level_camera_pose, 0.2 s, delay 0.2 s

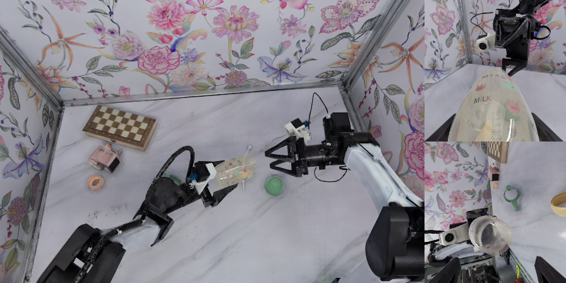R 149 705 322, -95 32 5, 32 95 -3, 76. L 22 721 284, 90 2 43, 43 4 -90, 70. Camera 902, -2 88 47, 100 2 0
R537676330405532505532595497076 L506680321590502543543504410070

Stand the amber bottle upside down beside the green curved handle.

R540682328423564497563577507082 L502684323584537540541504409059
